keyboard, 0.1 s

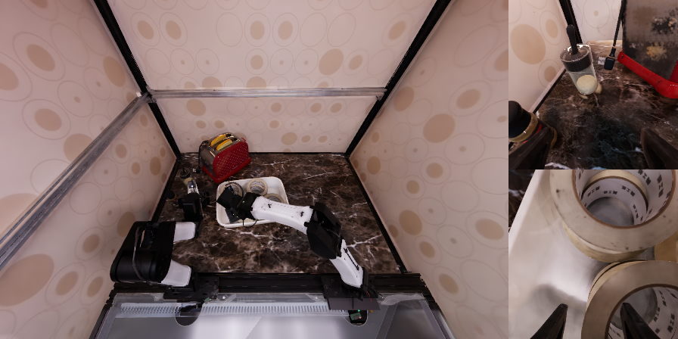R -81 721 343, -22 89 40, 87 0 49, 48. L -299 703 428, -36 37 86, 93 19 31, 90. Camera 797, 0 77 64, 100 0 0

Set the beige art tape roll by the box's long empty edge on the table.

R> x4
